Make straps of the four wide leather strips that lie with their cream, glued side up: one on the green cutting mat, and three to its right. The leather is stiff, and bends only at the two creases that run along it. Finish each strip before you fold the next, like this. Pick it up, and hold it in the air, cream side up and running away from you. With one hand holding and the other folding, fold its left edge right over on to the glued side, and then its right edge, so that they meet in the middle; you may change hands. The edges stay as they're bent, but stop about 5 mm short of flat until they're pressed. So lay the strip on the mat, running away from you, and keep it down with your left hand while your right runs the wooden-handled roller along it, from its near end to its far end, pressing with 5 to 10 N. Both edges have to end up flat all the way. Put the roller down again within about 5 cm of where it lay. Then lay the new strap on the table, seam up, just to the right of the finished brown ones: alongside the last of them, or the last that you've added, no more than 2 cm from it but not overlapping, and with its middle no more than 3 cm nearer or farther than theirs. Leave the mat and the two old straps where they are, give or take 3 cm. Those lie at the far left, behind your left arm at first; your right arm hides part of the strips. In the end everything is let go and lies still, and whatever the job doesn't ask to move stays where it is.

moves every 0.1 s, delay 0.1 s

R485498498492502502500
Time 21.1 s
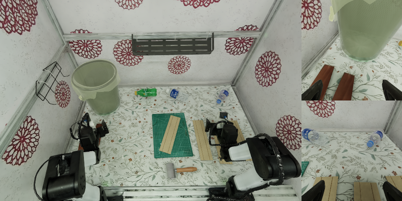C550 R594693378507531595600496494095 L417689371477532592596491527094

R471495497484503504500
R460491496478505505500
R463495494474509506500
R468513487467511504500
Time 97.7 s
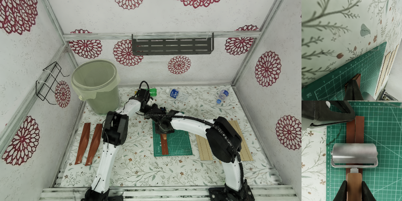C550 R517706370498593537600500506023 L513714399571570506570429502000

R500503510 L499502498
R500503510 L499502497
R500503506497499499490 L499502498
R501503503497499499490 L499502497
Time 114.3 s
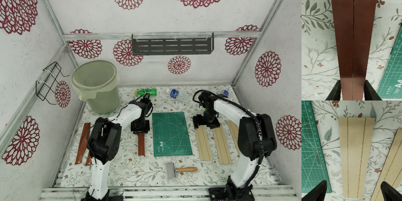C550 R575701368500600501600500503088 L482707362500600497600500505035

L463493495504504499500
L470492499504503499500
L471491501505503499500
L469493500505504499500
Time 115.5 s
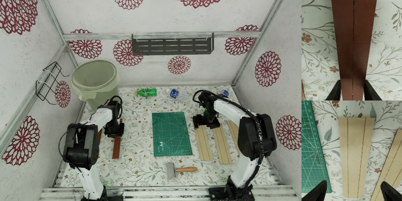C550 R575701368500600501600500503088 L448708358502600498600499504035

L477495499503505501500
L477495498503503501500
L481494499503503501500
L486494499503503501500
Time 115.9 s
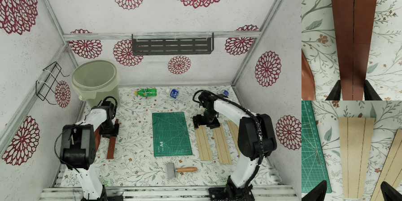C550 R575701368500600501600500503088 L441709358502600498600498502035

L489494500504503501500
L491494500504502501500
L491494499503502501500
L490493500503502501500
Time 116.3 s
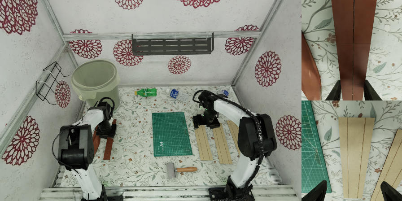C550 R575701368500600501600500503088 L437709357502600499600498501035

L490493500503501501500
L492493500503501501500
L496493500503501501500
L498493501503501501500
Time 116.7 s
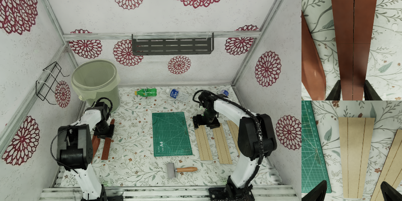C550 R575701368500600501600500503088 L435709357502600499600498500035

L499494501503501501500
L499493501503501501500
L499493501503501501500
L499494501
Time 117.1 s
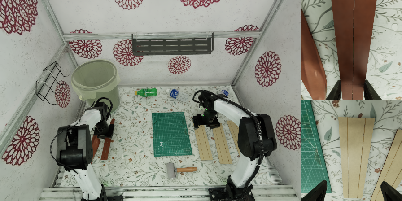C550 R575701368500600501600500503088 L435708357502600500600498500035

L499497501
hold
hold
hold
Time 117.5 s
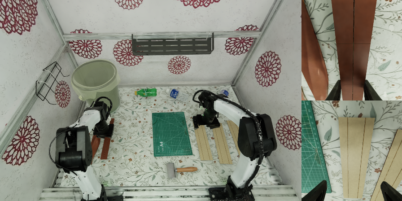C550 R575701368500600501600500503088 L434707357501600502600499499035

hold
R501509497 L493502499
R502519493501501500500 L486503498
R502528492 L482507497
R502530493500502500500 L484510498
R500520500 L490509499
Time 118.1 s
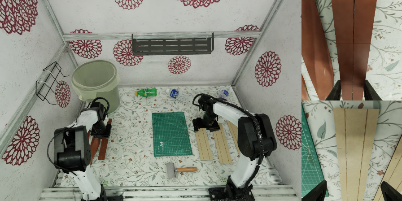C550 R576707365500600499600500503088 L430708357501600502600499500035

R499518503 L495513500
R500519501 L497516501
R500520498 L498518500
R500519497 L498518500
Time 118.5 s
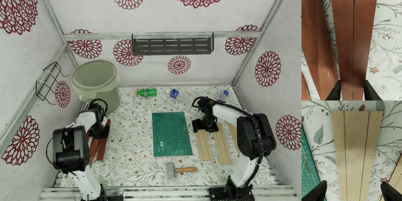C550 R575710367499600502600501502088 L428710357501600503600499499035

R501517497 L499518500
R501515497 L500516500
R501515496 L500514500
R501516495 L500513499
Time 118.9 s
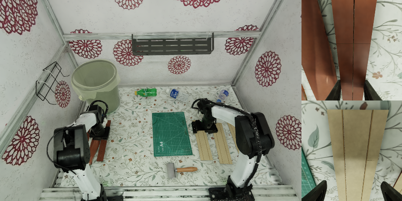C550 R575713367499600502600501502088 L428713357501600504600499499035

R501516495 L500512499
R501513495 L500511498
R501510495 L500510498
R501508495 L500509498
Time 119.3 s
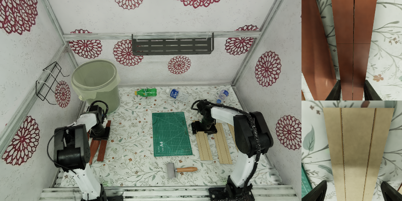C550 R575716367499600502600501502088 L428714357501600504600500499035

R501508494 L500509497
R501508494 L500509497
R501508494 L500508498
R501507494 L500504499
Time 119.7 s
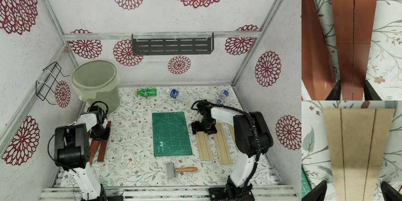C550 R575717367499600502600501501088 L428716357501600502600499499035

R500504496
R500503497
R500503497
R500504497499500500473 L500500500500500500514
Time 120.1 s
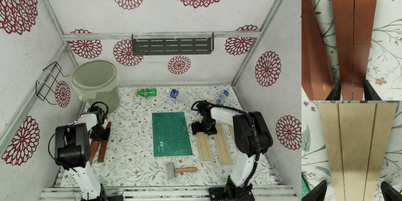C550 R575717366499600502600501501088 L428716357501600502600499499035

R500504497499499500473 L500500500500500500508
R500504497499499500485 L500490500
R500504496499499500495 L501480500
R501504496498499500495 L501467499
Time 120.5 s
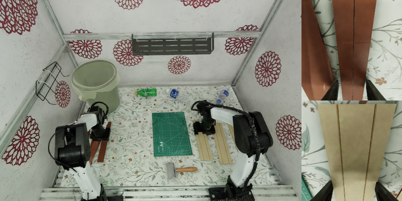C550 R576717367500600502600500500067 L428716356501600501600499499043

R501504495498499500495 L501455499
R501497495498499500505 L505445498503499497500
R501490496 L509441495504498493500
R500489496 L509453493502498492500
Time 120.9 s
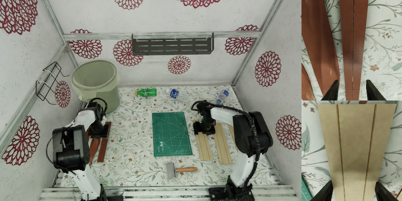C550 R576717367500600502600500500067 L427706357501600502600499499043

R496472495 L515455491502497485500
R491455494 L522454491503497479500
R474441491500499503500 L531449493505497474500
R458433490502498506500 L538445496508497472500
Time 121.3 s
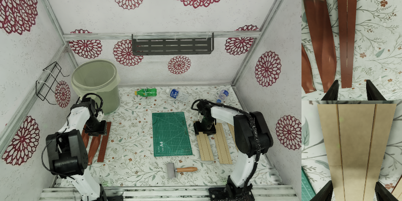C550 R575713365500600499600500500067 L430695355514599504599486503043

R451441486502497508500 L541451498507497473500
R453452483500498509500 L540459498506497475500
R459461482499500508500 L538464499505497477500
R471469487499501506500 L529471499504497482500
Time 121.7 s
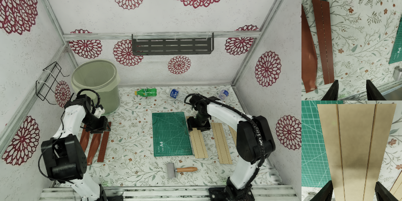C550 R561700363495600500600505504067 L439684355536593509593464504043

R469468489501500507500 L530471501505497483500
R465466490502500508500 L532470502506496482500
R458463489503499509500 L536468503507496480500
R465467492503499508500 L531472502507497484500
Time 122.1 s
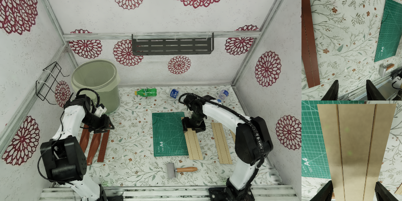C550 R552695359491600498599509504067 L445680355549586512586450506043

R465468491503500508500 L533476502506498483500
R464468489502500508500 L535478503506497482500
R457466488502499509500 L539478504506497480500
R465470490502499508500 L532479503506498484500
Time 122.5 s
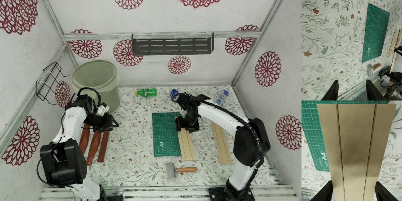C550 R541690357485599498599515505067 L453677356560578516579438507043

R465473490501499508500 L533477505507498483500
R464476489500500508500 L534478507507497482500
R457474488500499508500 L539478506507497479500
R464479490500499507500 L531479506507498483500
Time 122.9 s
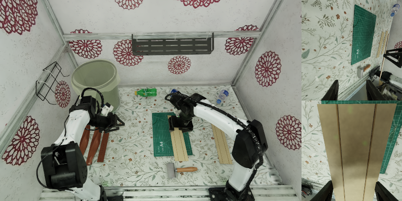C550 R531684354479598499598521506067 L461675356570569519569428508043

R465480490500500505500 L531478508508498483500
R464480489500500504500 L533477509508497482500
R456477488500500504500 L538479508508498479500
R465480489501500503500 L531478507508498483500
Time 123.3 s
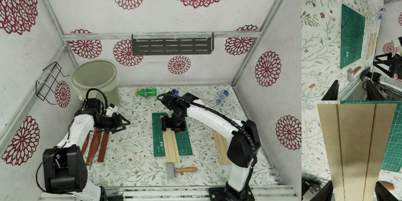C550 R520681351476597498597524507067 L469675357578559523558419509043

R469481490 L534477512509498480500
R471481490 L540477515511497477500
R476483493 L537478512510499479500
R484487494 L538478514511499479500
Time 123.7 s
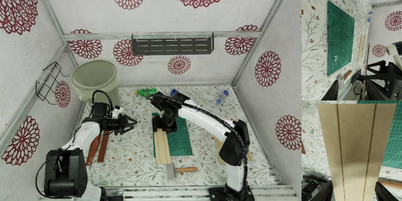C550 R507677349474596498596526507067 L481677358586544527543410511043

R496490496 L538474519513498480500
R499490499 L532477514511499484500
R498490500 L531480511509500488500
R497490501 L526482510508500492500
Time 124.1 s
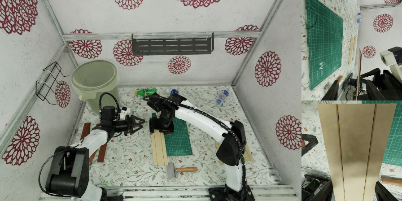C550 R507677347475597497597525506067 L490675362590530531530405507043

R497491501 L525487508507500495500
R498493500 L523492505505500497500
R500496500 L519493504504500497500
R500498499 L515494503504500498500
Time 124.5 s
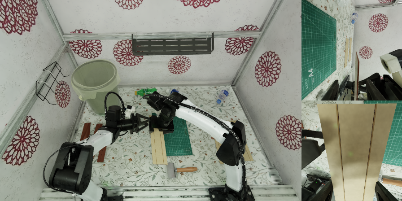C550 R506675348474596498596526506067 L496675363591527532527404505043

L514494502504500498500
R499498499 L513494502504500498500
L513494501504500498500
L512495501504500498500
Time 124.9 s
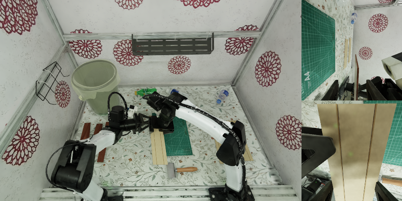C550 R506675347474597498596526507067 L500675364591527532527404504043

L510494500503500498500
L509493500503501498500
L507493500504501498500
L506493500504501498500
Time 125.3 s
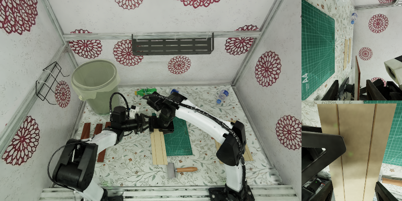C550 R506675347474597499596526507067 L501676364591527533526404505043

L506492500504501498500
L505492499503501498500
L505492499503501499500
L505492498503501499500
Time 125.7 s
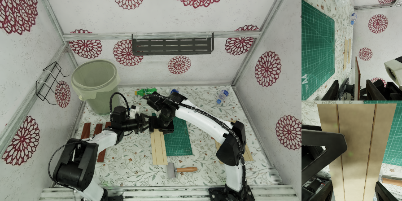C550 R506675347474597499596526507067 L501676364591526533526404504043

L505493499503501499500
L503493499503501499500
L501494500
L500496500
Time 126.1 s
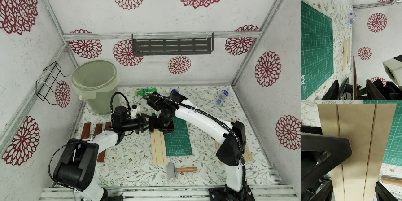C550 R506675347474597499596526507067 L503675364591525533526403502043

L500497500
L500497499
L500497499
L500497499
L500497499
L500498499
hold
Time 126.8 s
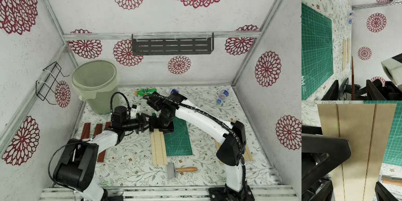C550 R506675347474597499596526507067 L503674364591524533525403501043

hold
hold
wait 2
L500500500500500500460
L500500500500500500460
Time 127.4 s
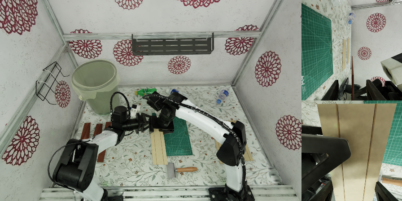C550 R506674347474597499596526507067 L503674364591524533525403501032

L500500500500500500480
hold
hold
hold
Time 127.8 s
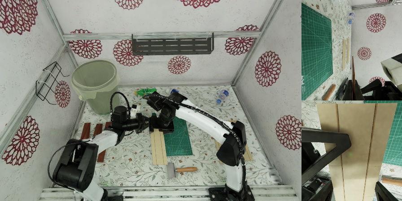C550 R506674347474597499596526507067 L503674364591524533525403502002

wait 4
R500500501500500500527
R500500500499500500527
R500501500499500500517
hold
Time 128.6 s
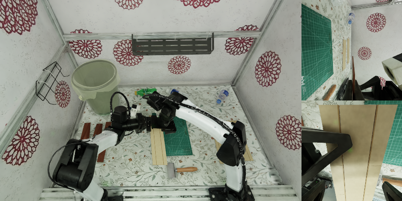C550 R506674348473596499596527507093 L503674364591524533526403500002

R501503500
R501503500
R503497500499500503500
R505490499499501506500 L500500500499500498499
R506489499500502514500 L500501500499500497499
R507488500500503520500 L500501500499500495499
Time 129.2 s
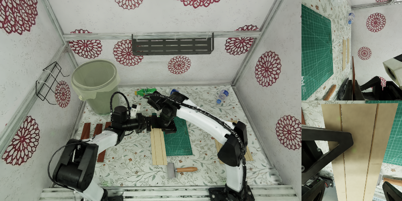C550 R507673347471596499595529507094 L503674364591524533525403500002

R504493502501504525500 L500502500499500494499
R497495505502504529500 L500503501499500494499
R491498506502503530500 L500504502499500494499
R488498507503503531500 L500504503499500494499
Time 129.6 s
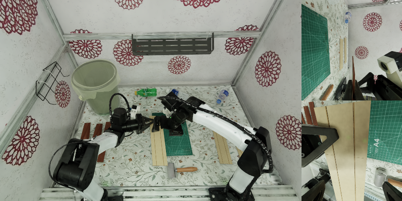C550 R512672345453588501588547502094 L503673363593519532520402500002

R487495508504503533500 L500504503500500494499
R487493508504503533500 L499504503500500494499
R487490509505503534500 L498504503500499494499
R487488510505503534500 L498503503500499494499
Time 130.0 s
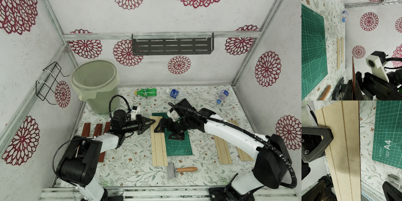C550 R513675345432573505573568497094 L504674363594514532514401500002

R488489508505503534500 L498502504500499494499
R488487508506503534500 L497502504500499494499
R488485507507503534500 L497503504499499494499
R488482508507503535500 L497504504499499494499
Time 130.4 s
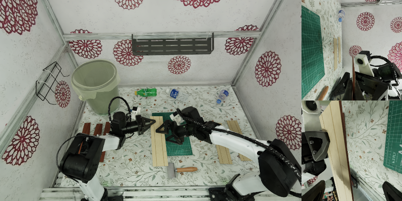C550 R512678345415552510552585494094 L504674363595508531509400499002

R490480508508503535500 L497504504499499494499
R491479508509503536500 L497503504500499494499
R493483507508503535500 L496503504500498494499
R496483505508503535500 L496503504500498494499
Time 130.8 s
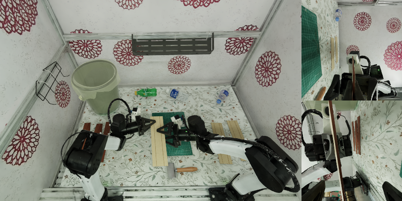C550 R510680346405527516526596493094 L504674363595503531503400499002

R498476503509502528500 L496503504499498496499
R500472501510501521500 L496503504
R501471499509500514500 L496502504
R502480499507500509500 L496504504
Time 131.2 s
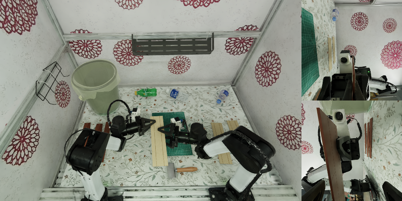C550 R509678348402506519505600496094 L504674363595499531499400498002

R502491499504500505500 L496506504
R502496498503500503500 L497506504
R502500499 L499506503
R502503499 L499503502
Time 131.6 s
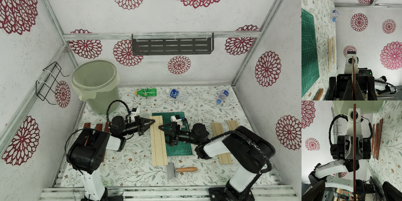C550 R509674348402499519499600501094 L504675363595499532499400499002

R501504500
R501503500
hold
hold
